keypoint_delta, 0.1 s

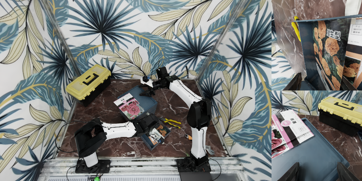R 44 658 533, -89 45 -3, -6 -6 100, 69. L 140 803 336, 53 75 39, -60 66 -45, 58. Camera 894, 1 78 63, 100 -1 0

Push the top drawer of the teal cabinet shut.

R500510498503502490504513499 L503511506460519463485536483
